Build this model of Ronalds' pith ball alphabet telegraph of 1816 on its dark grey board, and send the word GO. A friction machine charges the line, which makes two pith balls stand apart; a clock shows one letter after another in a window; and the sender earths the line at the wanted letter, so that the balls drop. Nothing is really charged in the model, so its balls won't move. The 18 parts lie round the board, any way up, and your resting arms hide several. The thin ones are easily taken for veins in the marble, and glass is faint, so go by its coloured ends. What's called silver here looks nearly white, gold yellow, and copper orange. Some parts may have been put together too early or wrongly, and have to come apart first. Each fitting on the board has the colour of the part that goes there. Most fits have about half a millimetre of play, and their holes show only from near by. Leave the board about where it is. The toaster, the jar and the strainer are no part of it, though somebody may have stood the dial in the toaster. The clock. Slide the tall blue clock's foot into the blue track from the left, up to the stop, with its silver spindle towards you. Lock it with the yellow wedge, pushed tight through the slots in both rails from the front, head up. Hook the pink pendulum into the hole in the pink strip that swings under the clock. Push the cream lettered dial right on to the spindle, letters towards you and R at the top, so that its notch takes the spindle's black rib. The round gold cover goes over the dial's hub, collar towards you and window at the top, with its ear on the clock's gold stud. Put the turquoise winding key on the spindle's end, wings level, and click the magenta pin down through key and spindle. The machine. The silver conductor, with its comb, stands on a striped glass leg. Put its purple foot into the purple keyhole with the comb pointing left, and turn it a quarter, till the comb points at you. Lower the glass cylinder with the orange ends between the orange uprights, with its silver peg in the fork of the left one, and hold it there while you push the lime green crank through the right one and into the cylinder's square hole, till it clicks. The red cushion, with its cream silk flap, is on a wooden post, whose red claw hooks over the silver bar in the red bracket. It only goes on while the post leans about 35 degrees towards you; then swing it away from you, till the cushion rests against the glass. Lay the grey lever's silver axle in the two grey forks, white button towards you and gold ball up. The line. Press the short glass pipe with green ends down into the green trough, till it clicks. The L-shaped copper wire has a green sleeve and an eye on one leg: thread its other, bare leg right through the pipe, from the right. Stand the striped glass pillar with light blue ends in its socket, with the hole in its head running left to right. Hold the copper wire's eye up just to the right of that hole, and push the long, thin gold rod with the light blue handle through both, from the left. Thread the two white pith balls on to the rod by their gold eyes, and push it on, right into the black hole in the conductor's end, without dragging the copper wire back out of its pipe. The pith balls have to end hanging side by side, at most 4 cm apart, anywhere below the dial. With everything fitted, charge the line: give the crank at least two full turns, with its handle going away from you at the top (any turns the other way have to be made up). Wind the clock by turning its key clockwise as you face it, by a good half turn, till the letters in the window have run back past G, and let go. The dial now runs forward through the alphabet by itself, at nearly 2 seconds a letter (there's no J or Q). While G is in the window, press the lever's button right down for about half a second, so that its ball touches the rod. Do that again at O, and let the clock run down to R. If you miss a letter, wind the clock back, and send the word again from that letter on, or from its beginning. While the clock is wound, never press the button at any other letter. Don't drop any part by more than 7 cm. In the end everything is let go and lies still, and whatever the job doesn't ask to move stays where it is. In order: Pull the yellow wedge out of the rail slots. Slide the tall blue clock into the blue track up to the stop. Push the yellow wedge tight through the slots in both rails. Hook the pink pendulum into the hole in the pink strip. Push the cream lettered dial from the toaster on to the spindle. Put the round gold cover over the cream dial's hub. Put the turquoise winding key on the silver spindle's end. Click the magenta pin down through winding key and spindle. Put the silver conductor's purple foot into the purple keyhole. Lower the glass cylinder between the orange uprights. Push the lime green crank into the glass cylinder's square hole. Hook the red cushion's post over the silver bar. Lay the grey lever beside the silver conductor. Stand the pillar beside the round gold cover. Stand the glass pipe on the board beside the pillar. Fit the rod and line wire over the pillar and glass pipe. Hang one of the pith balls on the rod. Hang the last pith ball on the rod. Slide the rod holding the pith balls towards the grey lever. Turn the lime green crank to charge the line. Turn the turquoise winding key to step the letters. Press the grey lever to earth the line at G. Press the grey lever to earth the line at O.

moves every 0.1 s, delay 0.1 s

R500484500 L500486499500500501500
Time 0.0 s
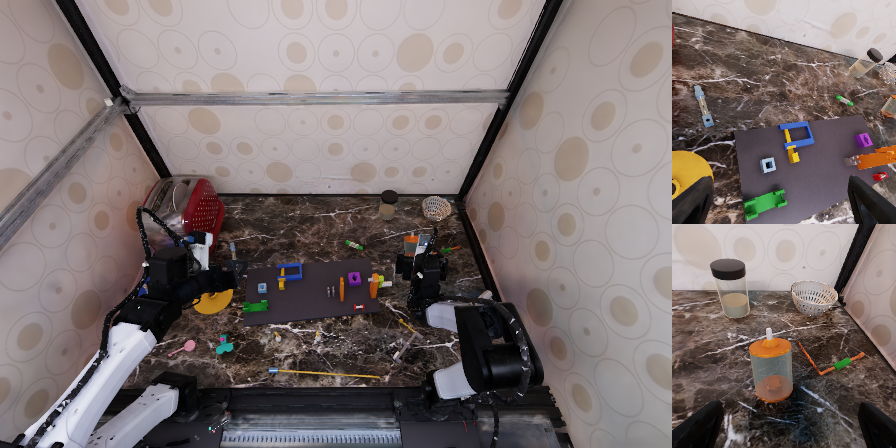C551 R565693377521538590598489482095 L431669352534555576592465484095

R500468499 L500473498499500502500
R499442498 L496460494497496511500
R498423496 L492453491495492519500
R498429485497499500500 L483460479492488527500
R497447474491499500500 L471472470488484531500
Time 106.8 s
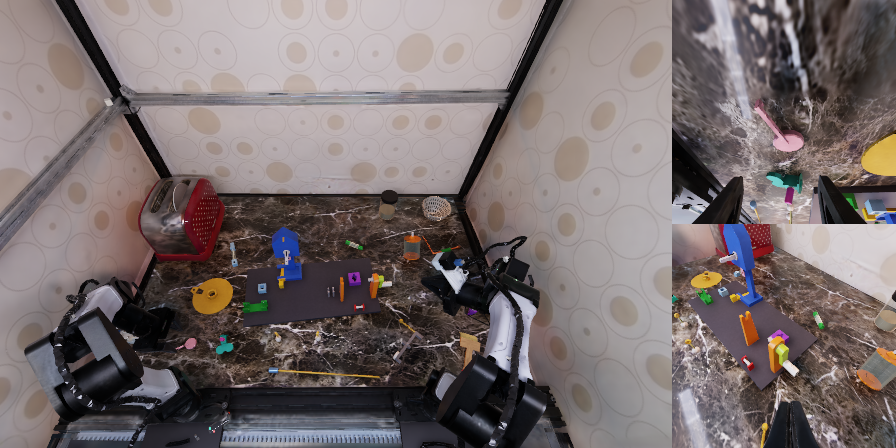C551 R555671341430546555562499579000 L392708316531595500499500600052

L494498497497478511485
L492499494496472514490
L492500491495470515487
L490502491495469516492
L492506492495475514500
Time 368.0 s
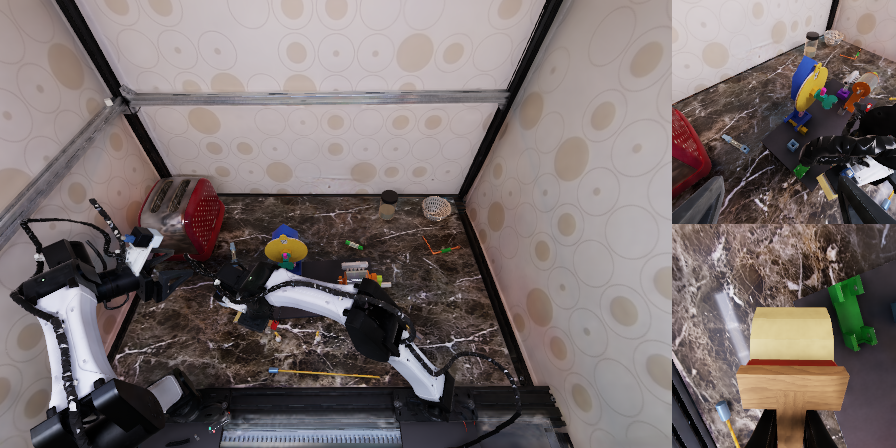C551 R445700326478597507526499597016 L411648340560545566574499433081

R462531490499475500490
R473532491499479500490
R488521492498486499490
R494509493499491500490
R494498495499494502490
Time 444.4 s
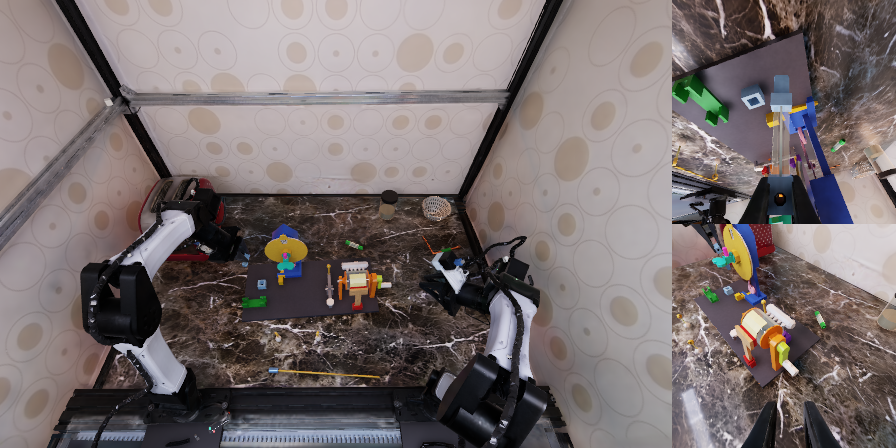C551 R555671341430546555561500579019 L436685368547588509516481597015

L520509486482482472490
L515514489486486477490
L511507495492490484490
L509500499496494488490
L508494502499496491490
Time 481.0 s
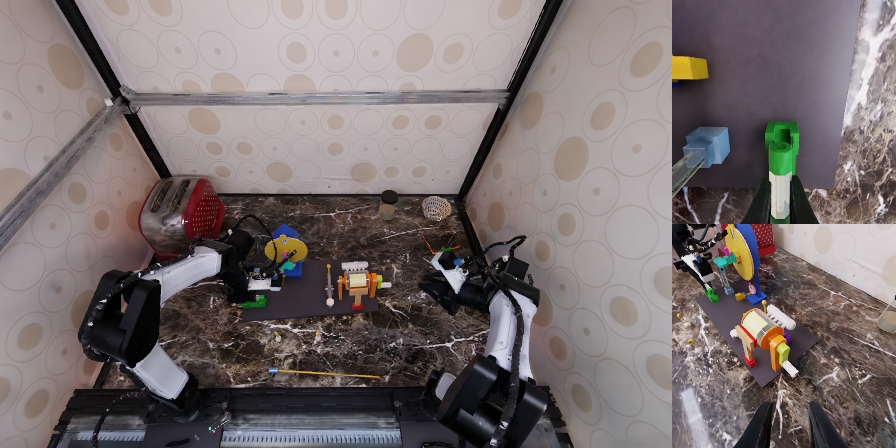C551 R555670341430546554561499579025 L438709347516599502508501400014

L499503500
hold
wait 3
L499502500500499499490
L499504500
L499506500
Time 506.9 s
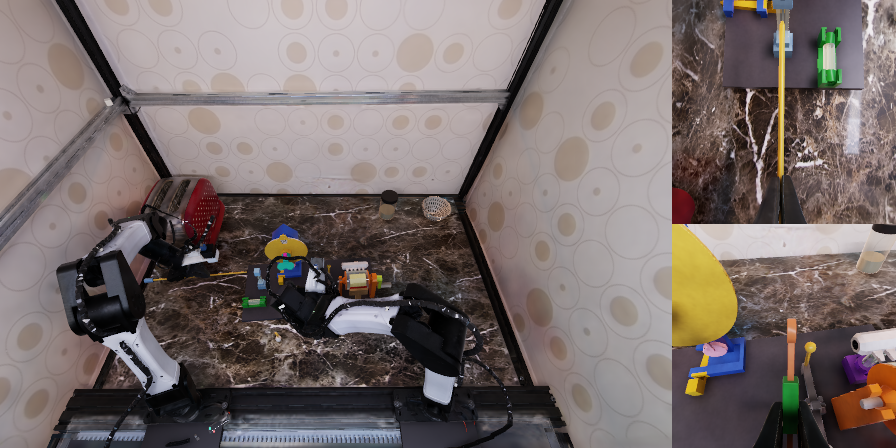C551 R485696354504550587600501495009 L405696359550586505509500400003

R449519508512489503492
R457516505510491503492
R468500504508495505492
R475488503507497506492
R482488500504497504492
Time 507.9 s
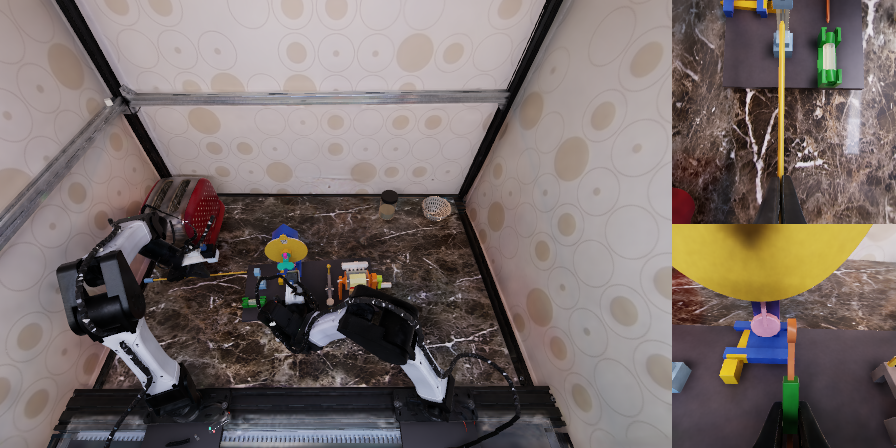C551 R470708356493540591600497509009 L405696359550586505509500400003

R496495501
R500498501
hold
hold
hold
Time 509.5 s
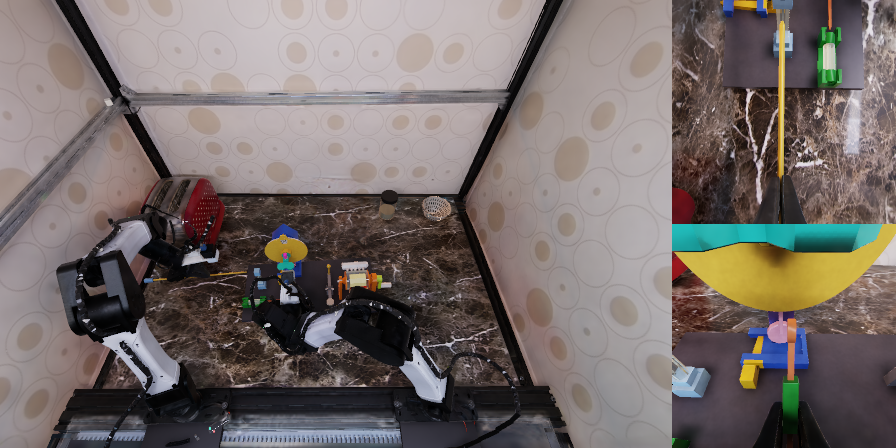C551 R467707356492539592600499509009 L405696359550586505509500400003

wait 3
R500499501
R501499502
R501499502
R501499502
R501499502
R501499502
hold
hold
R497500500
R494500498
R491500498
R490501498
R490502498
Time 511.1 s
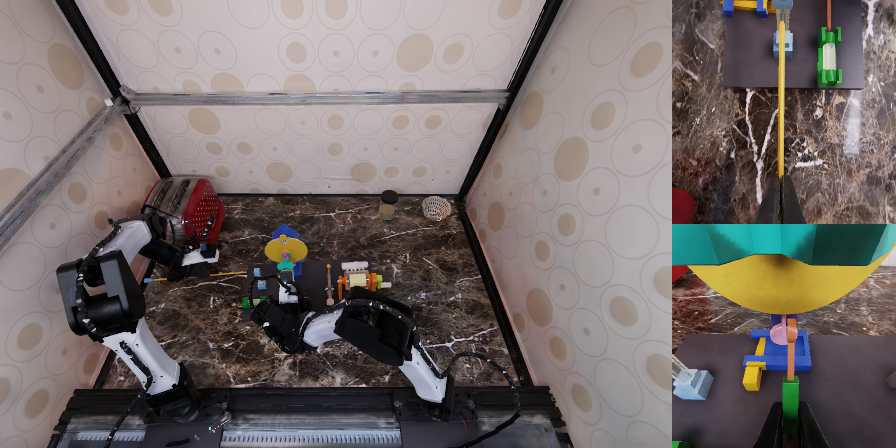C551 R465706356492538592600500509009 L405696359550586505509500400003

R493504497
R490503496
R487502495
R486502495
R500500500500500500492
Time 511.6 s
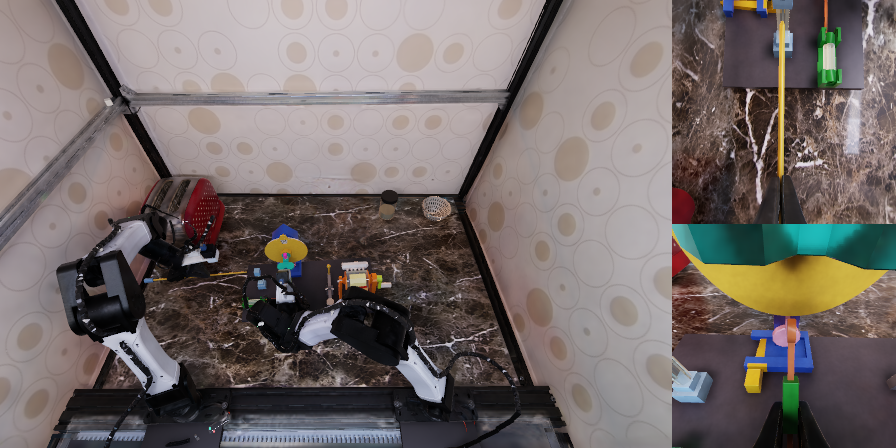C551 R465707356496538592600495507009 L405696359550586505509500400003

R500500500500500500492
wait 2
R502501499499499503492
R505502499498498506492
R502502498498497506492
R498500497498497504492
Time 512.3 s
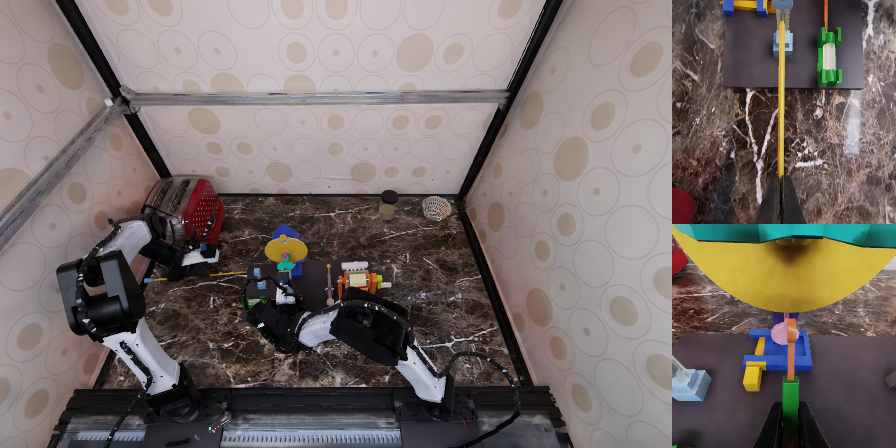C551 R465707356495537593600497507009 L405696359550586505509500400003

R497499497498497502492
R497499497498497502492
R497499497498497502492
R498499496498498501492
R499499496
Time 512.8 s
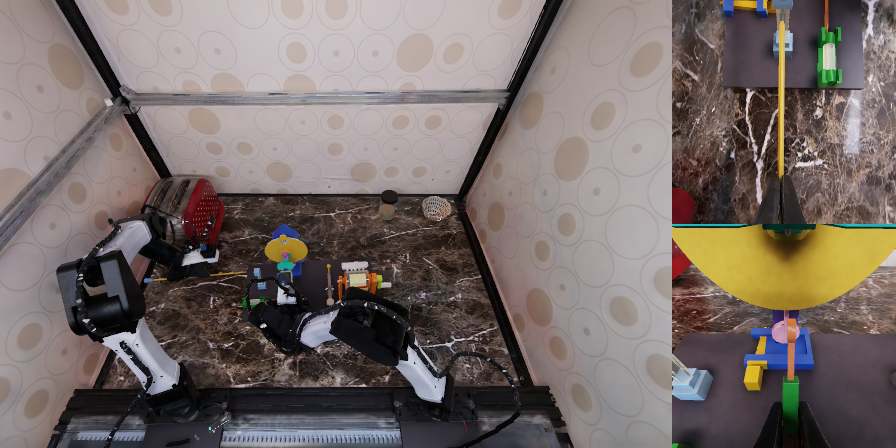C551 R465708356494538592600499507009 L405696359550586505509500400003

R499498496
R500497497
R500496497
R500496499
R501495501
R501496502
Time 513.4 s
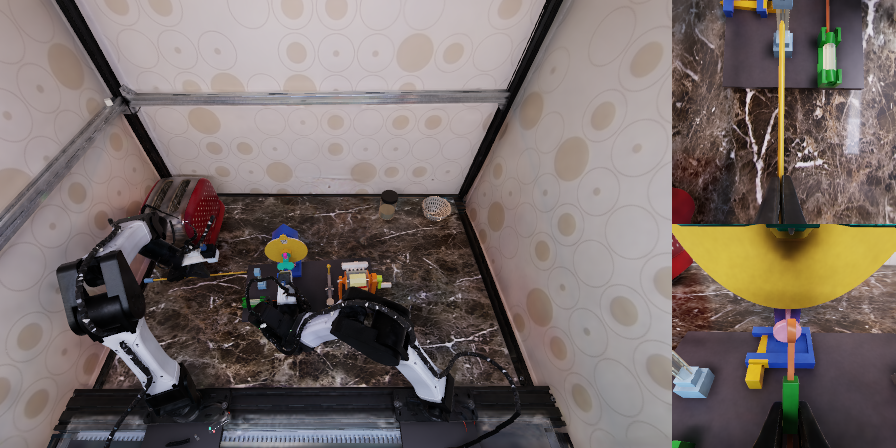C551 R465708356493538592600499508009 L405696359550586504509500400003

R501497502
R501498501
R501499501
R500500500
R500501498
R500500496
R500499495
R501498496
R501496496
R501495498
R502494500
R501496500
R501498501
R499498499
R498497498
R497497498
R498497499
R498497499
R498497499
R498497499
R498497499
R499497499
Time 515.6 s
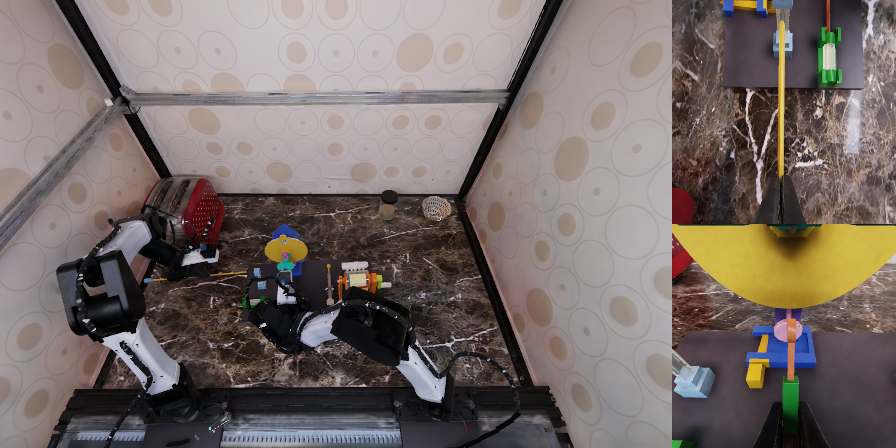C551 R464708356493539592600499508009 L405696359550586504509500400003

R499498499
R499498499
R499498499
R499498499
R499498499
R499498500
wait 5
R497498500
R494498500
R493499500
R493501500
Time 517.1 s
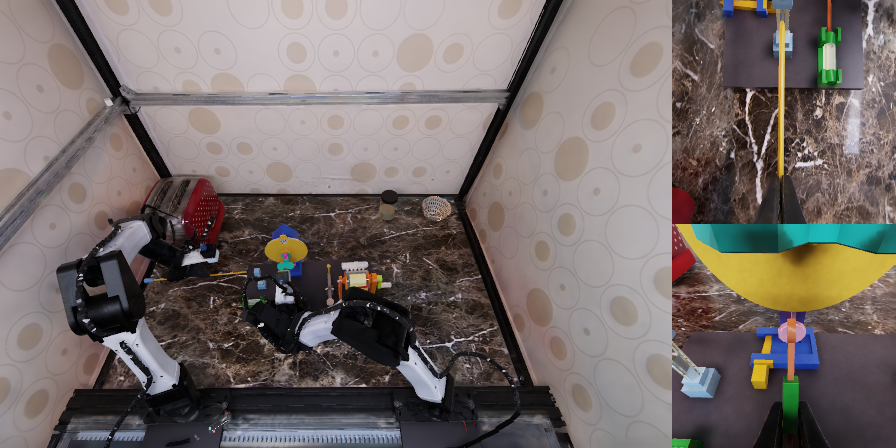C551 R463707356493539592600498509009 L405696359550586504509500400003

R491502499
R490502499
R487503499501500503492
R485503498501500504492
R484503498501500505492
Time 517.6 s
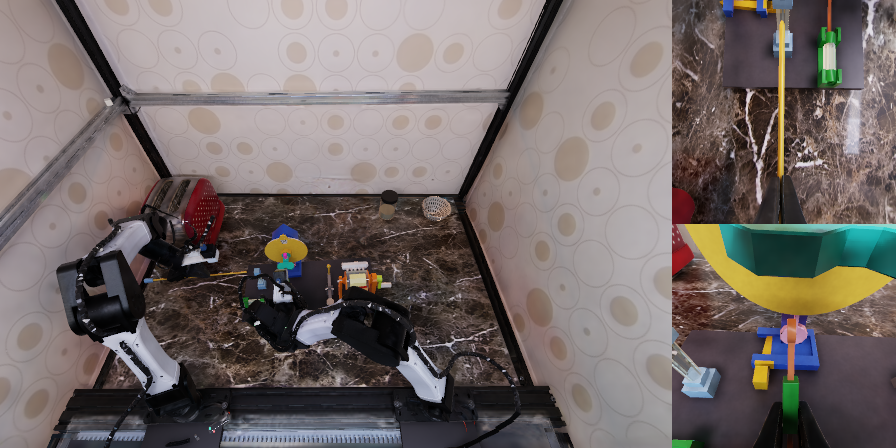C551 R463706356494540591599495509009 L405696359550586504509500400003

R484504498501500505492
R486506498501500503492
R486508498501500504492
R483508498500500505492
R482508498500500505492
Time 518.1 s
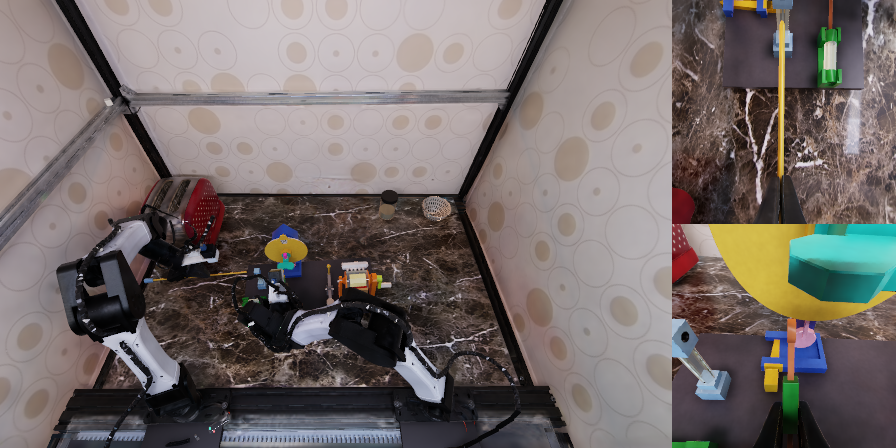C551 R460705355495539592599494508009 L405696359550586504509500400003

R482508499500500506492
R483508498500500506492
R482508498500500507492
R483507498500500506492
R483507498500500507492
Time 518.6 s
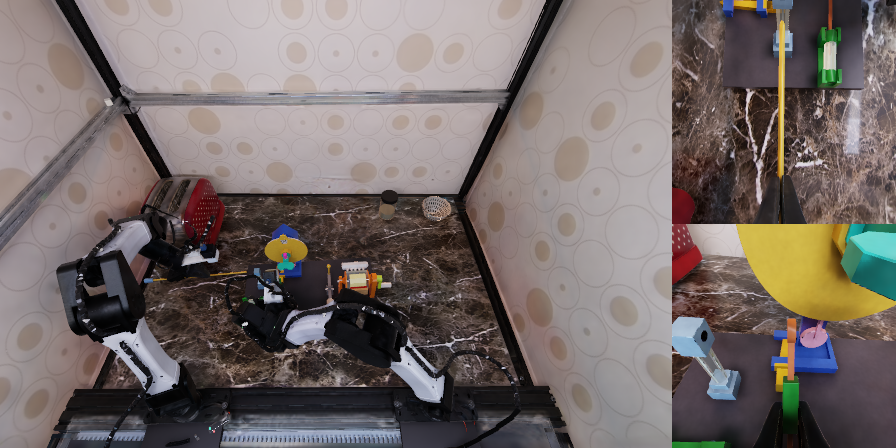C551 R457705355495540592599493509009 L405696359550586504509500400003

R483507498501500507492
R483507498501500507492
R482506498501500507492
R482506498500500506492
R484505498500500506492
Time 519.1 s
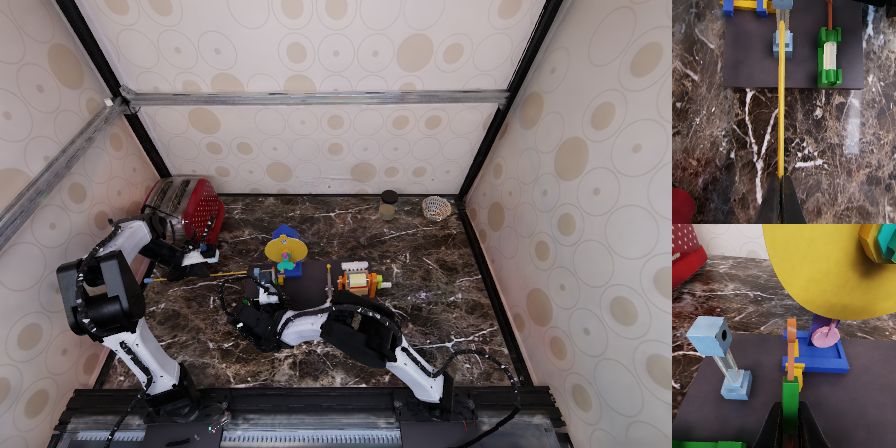C551 R454706355494540592599494509009 L405696359550586504509500400003

R484505498500500506492
R483505498501501506492
R483505498501501506492
R483505498501501506492
R485505498501501506492
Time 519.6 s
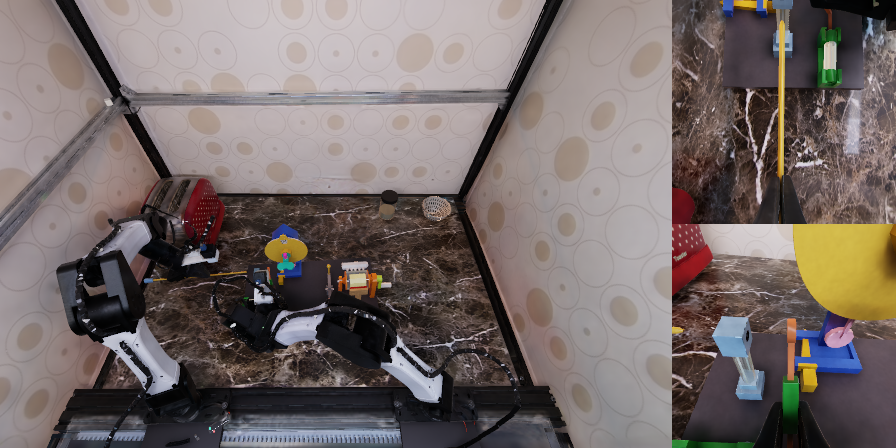C551 R450706355494540591599494509009 L405696359550586504509500400003

R486504498501501506492
R488504498501501506492
R490504498501501506492
R491504498501501506492
R491504498501501506492
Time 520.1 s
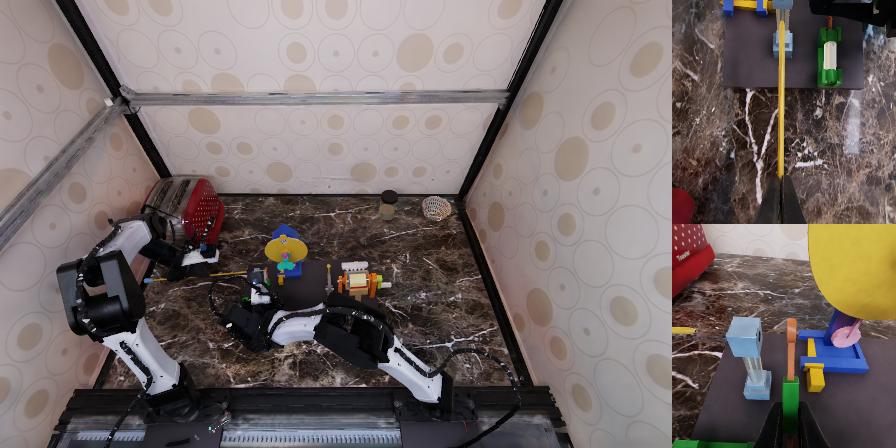C551 R448706355494541591599494509009 L405696359550586504509500400003

R491504498502500506492
R491504499502500506492
R492504499502500505492
R495503499501500504492
R498502500
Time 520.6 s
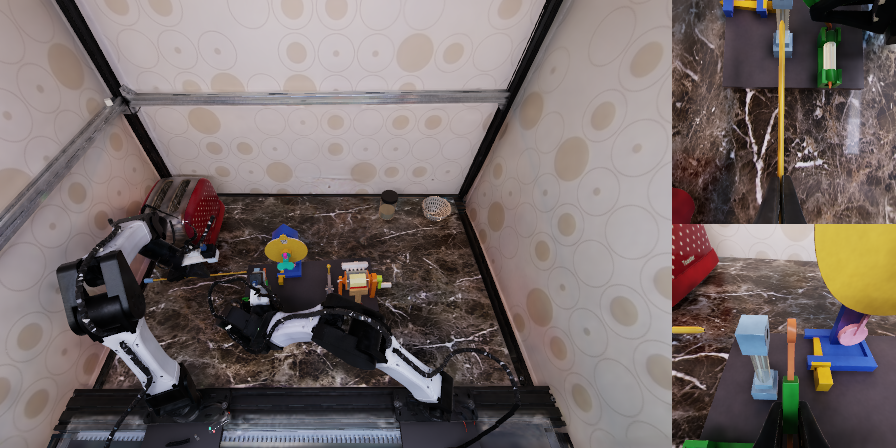C551 R447707354493539592600498509009 L405696359550586504509500400003

hold
hold
hold
hold
L500500499
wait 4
L502499501500500501497
L505499501
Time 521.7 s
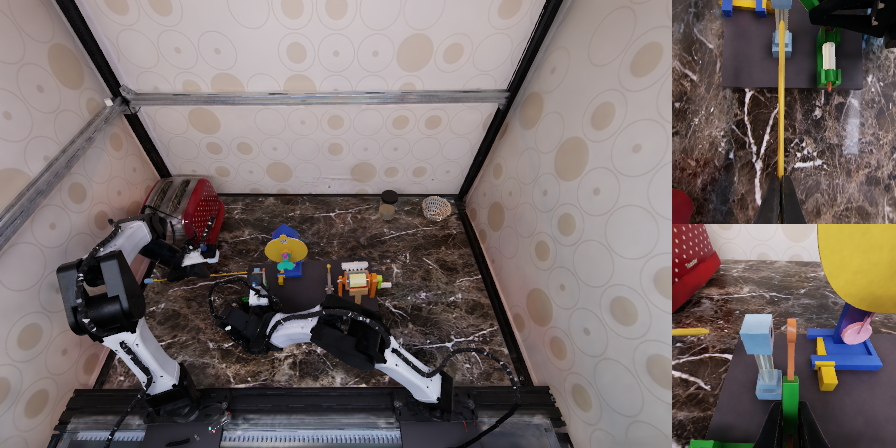C551 R446707354492539592600500509009 L405696358550586504509500400003

L508499502500500502497
L509499502
L508498502501500503498
L507497503501499504497
L503496503502499503497
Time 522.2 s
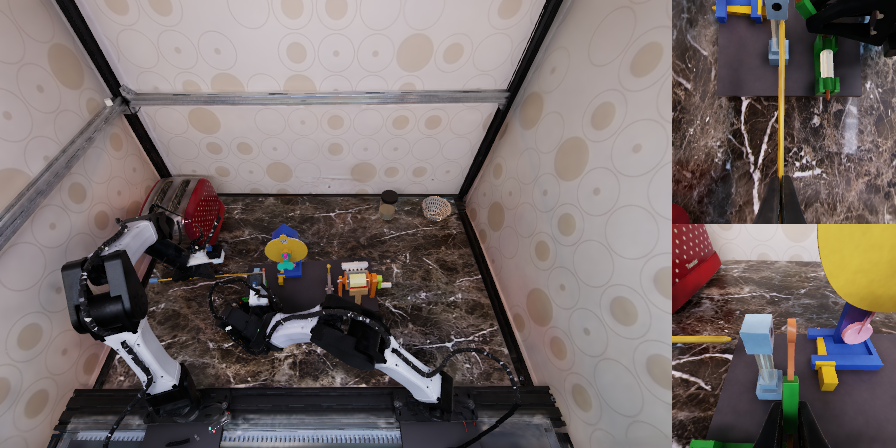C551 R446707354492539592600500509009 L408697358550587502507498400003

L501495503502499503497
L498495502502499502497
L498496502
L498495502
L499495502
L499496502
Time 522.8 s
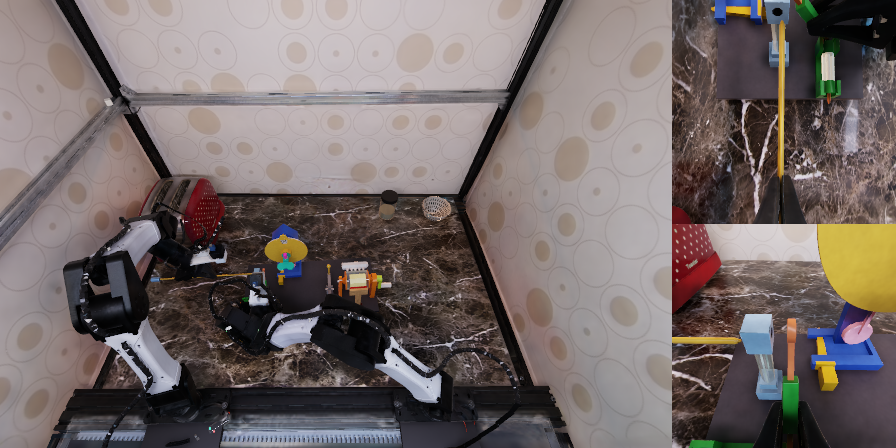C551 R446707354492539592600500509009 L409697359548588502507499400003

L499497501
hold
hold
hold
hold
L500500500
L500500501
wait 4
L503500501
L506500501
L505500501
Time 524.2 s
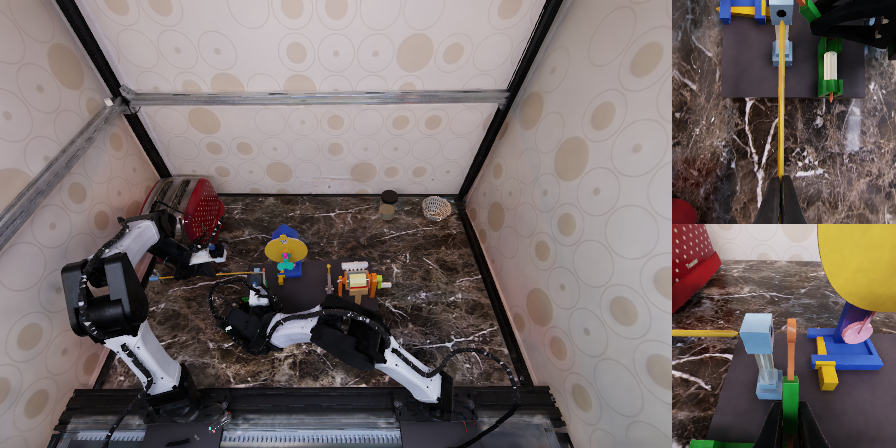C551 R446707354492539592600500509009 L409696359547588504508500400003

L507500501
L507500500
L509500500
L510500500
L511501500
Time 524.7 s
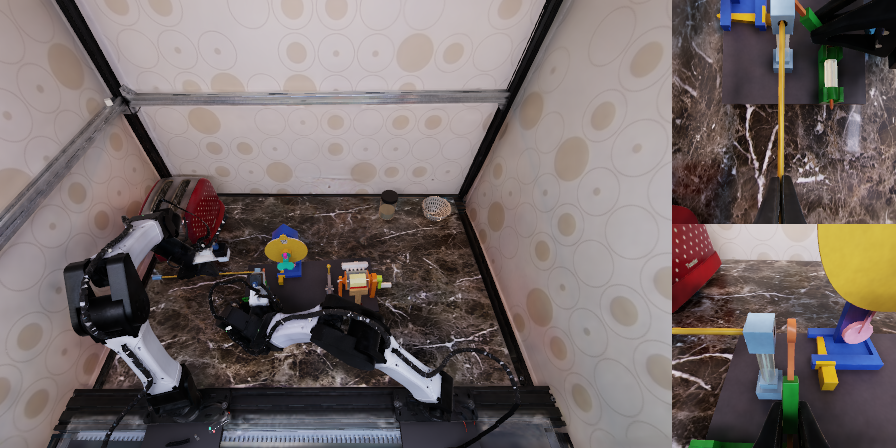C551 R446707354492539592600500509009 L412696360547588504507500400003

L511501500
L511501500
L510501500
L510501500
L510501500
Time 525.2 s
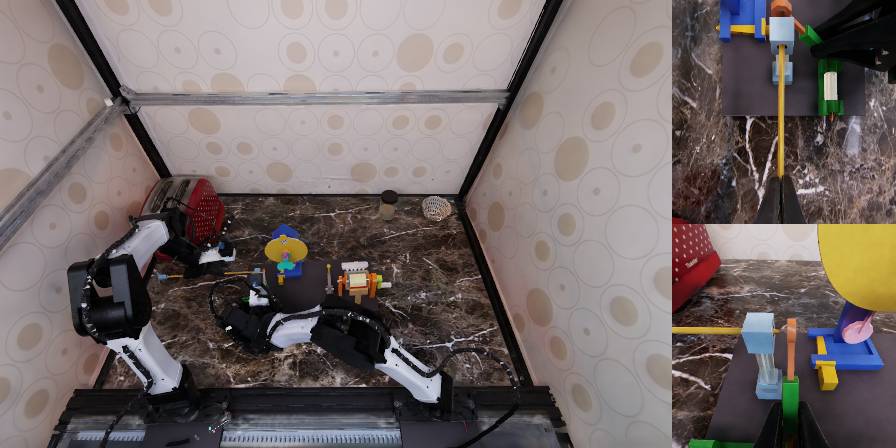C551 R446707354492539592600500509009 L416696360547588504507500400003

L510501500
L510501500
L509501500
L510501500
L512502500
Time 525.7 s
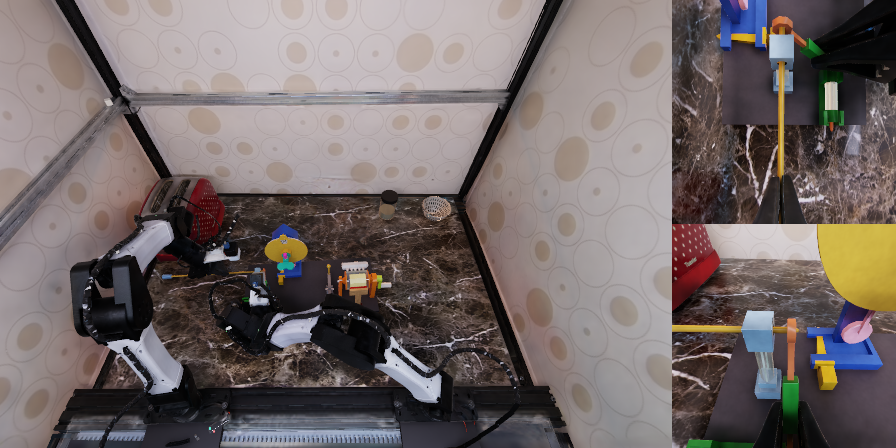C551 R446707354492539592600500509009 L419696360547588504508500400003

L512502501
L512502500
L512502500
L513502500
L513502501
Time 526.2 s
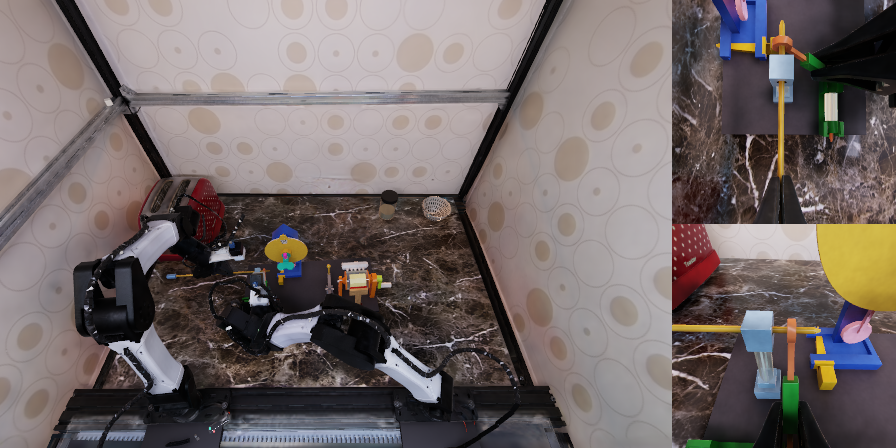C551 R446707354492539592600499509009 L422696361546589504508500400003

L512502501
L512502500
L512502500
L513502500
L512502500
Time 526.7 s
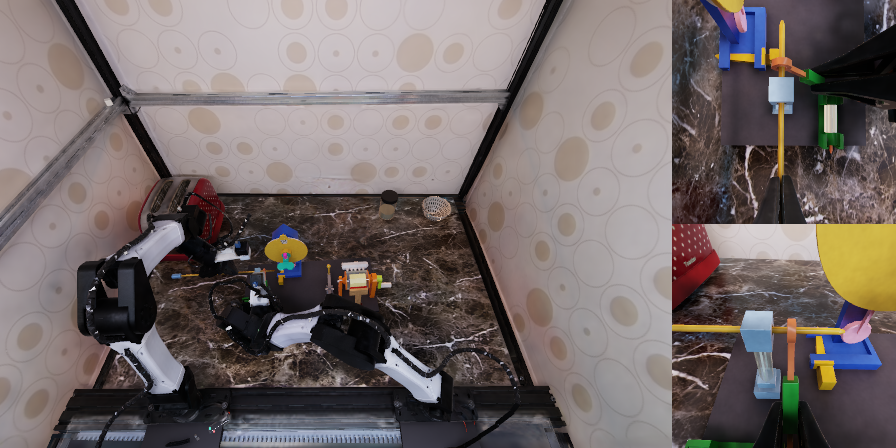C551 R446707354492539592600499509009 L426696361546589503508500400003

L512502500
L512502500
L512502500
L512502500
L512502500
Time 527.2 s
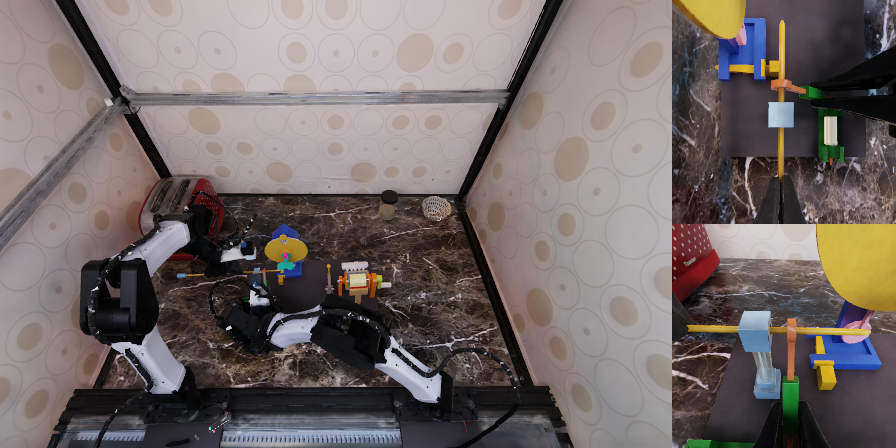C551 R446707354492539592600499509009 L429696361546589503508500400003

L512502500
L513502500
L510502500
L506501500
L503501499
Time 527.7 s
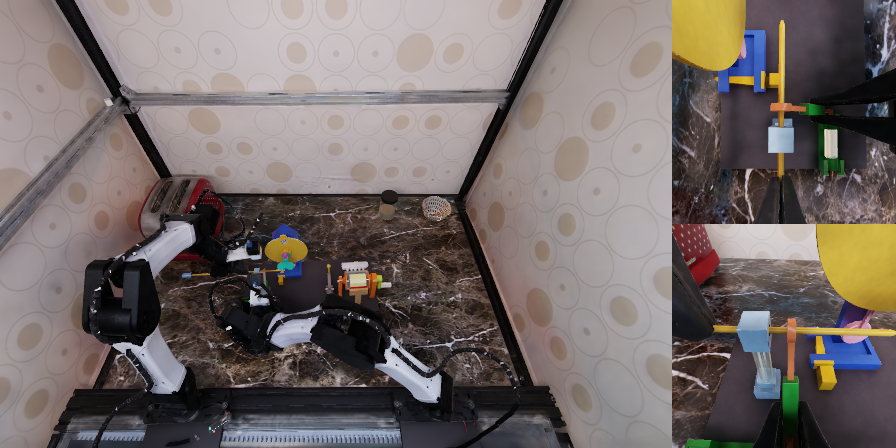C551 R446707354492539592600499509009 L433696361546589503507500400003

L502501499
L502501499
L502501499
L502501500
hold
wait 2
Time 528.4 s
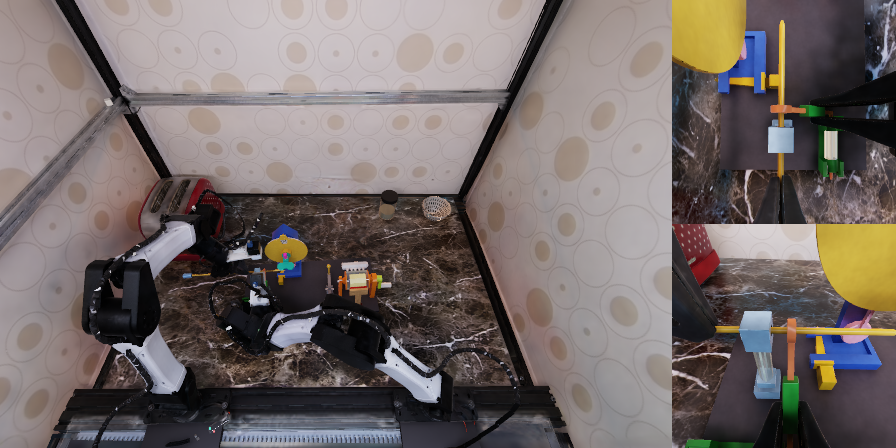C551 R446707354492539592600499509009 L433696361547588504508500400003

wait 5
L500501499500500499514
L500501499500500499514
L500501500500500499511
L500498502
L500497502
L500498502
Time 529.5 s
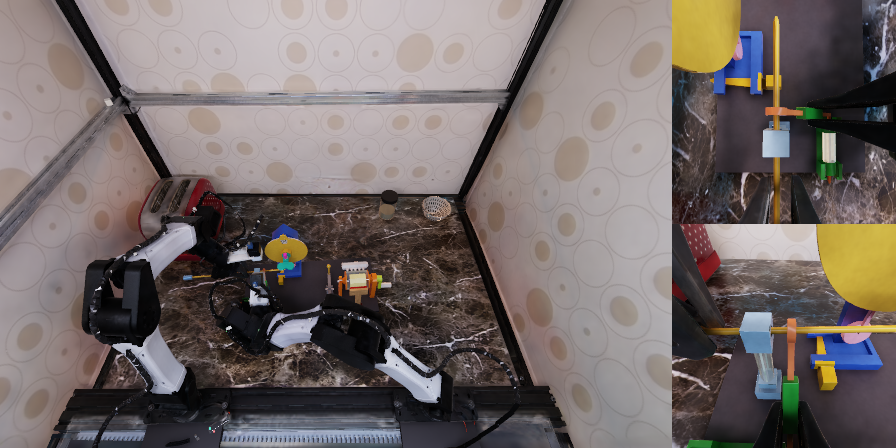C551 R446707354492539592600500509009 L434697361547588503508499400016

L494489502
L488480501
L490481501
L492485500
L496492496
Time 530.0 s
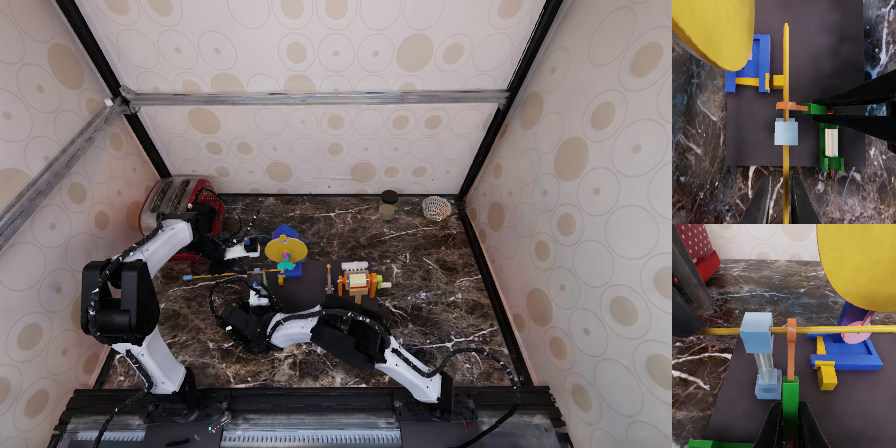C551 R446707354492539592600500509009 L432693362548588504508500400016

L498494497
L498494498
L498494499
L498494500
L498495501
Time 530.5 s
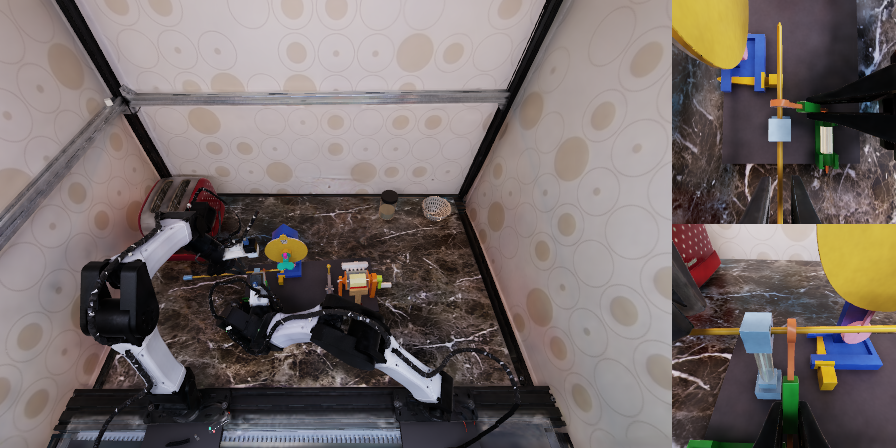C551 R446707354492539592600500509009 L432693361548588503508499400016

L499497501
hold
hold
hold
L489490494498500502500
L479481488497502503500
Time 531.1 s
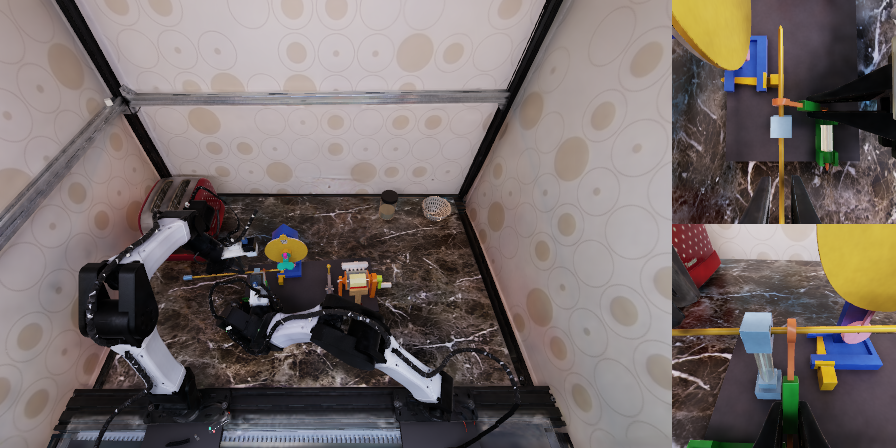C551 R446707354492539592600500509009 L431691361548588504507500400016

L459472487497502506510
L446470485497503508510
L433476484496503511511
L428483482495503512506
L427495483494503513509
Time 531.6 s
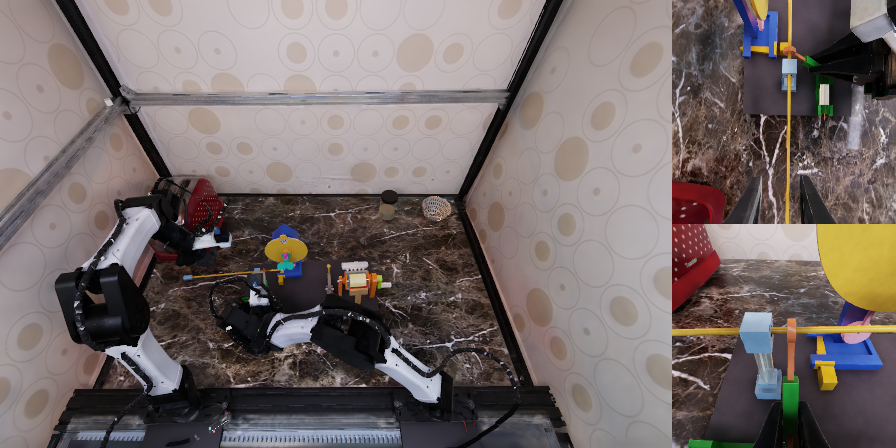C551 R446707354492539592600500509009 L413678361543590508510504401029

L428505486493503513506
L442519490493503511500
L454527494494502510500
L475533493493503507500
L489537494493503505500
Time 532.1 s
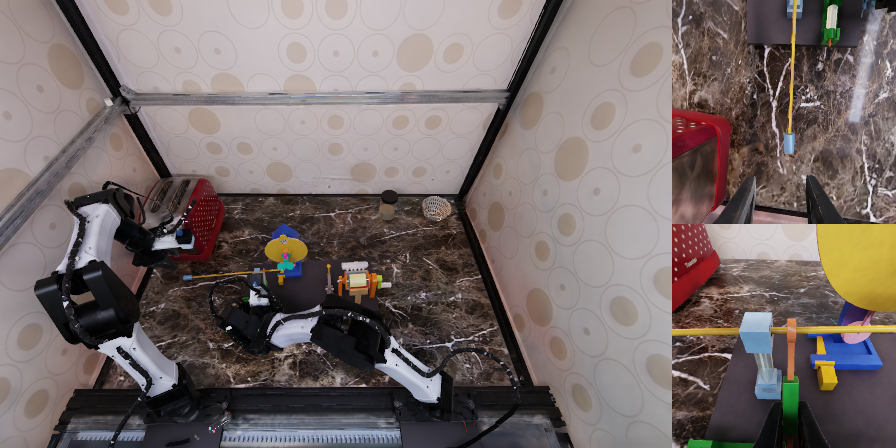C551 R446707354492539592600500509009 L389677358531595509511506401036

L496533495493502503500
L497525497494501502500
L496517500496501502500
L497516499496501502500
L498516498495501502500
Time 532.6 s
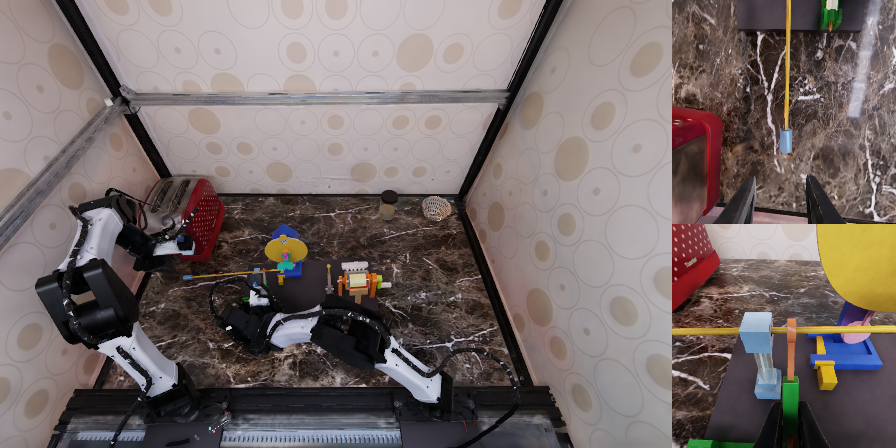C551 R446707354492539592600500509009 L388682357530595507510504401036

L498516497495501502500
L498514497495500501500
L498509498497500501500
L499503499
hold
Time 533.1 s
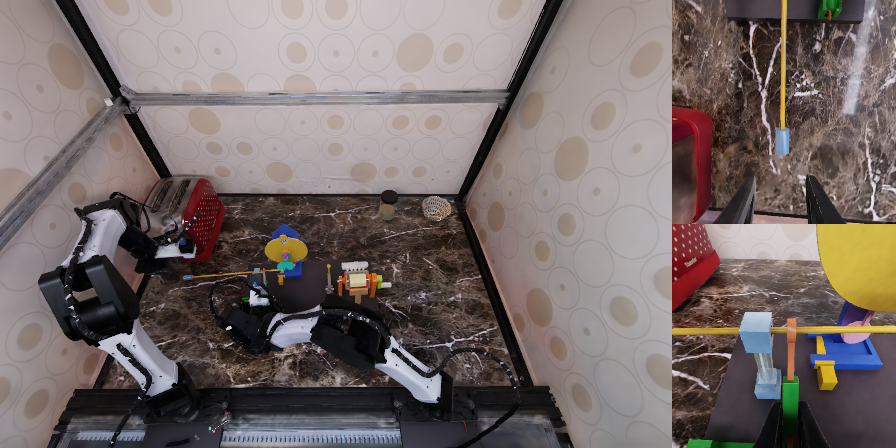C551 R446707354492539592600500509009 L386686357528596503510500400036

hold
hold
hold
L504507500
L508514500502500500500
L509519501
